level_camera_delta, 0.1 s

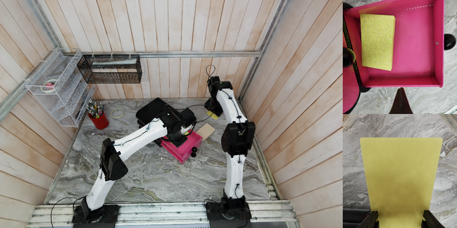R 243 709 599, 15 96 22, 72 5 -69, 56. L 20 709 417, 9 96 25, 63 14 -76, 0. Camera 880, -1 77 64, 100 1 0

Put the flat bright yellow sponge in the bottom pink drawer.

R500500501501500500496 L493508508499499507500
